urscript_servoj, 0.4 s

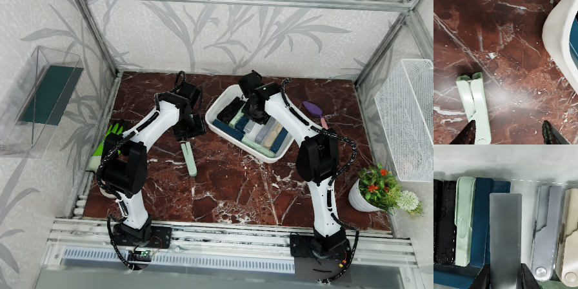R joints 31 131 120 -62 13 57, 456 -77 101, 34 -4 -94, -45 -88 -13, 26. L joints -20 104 84 -58 8 -38, 353 153 104, 14 -19 -97, 28 -94 22, 63. Camera -134 45 950, 47 2 -88, 6 -100 1
servoj([0.5373, 2.2809, 2.0864, -1.0863, 0.2197, 0.9962]) # right
rq_move(186) # right
servoj([-0.3469, 1.8180, 1.4612, -1.0058, 0.1358, -0.6596]) # left
rq_move(84) # left

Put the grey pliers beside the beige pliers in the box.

servoj([0.5201, 2.3495, 2.1211, -1.1076, 0.2949, 1.0336]) # right
rq_move(217) # right
servoj([-0.3632, 1.8623, 1.4750, -1.1247, -0.0721, -0.7105]) # left
